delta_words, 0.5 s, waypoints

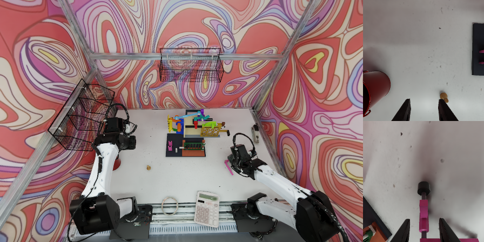R 313 822 384, 6 83 55, 50 45 -74, 34. L -270 693 415, 2 88 47, 100 -4 4, 32. Camera 890, 1 77 64, 100 -1 0

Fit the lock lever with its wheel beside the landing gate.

R right 0 tipaway 0 open 1 L left 15 up 3 away 9 tipnear 3 cw 2 tipright 1 open 1
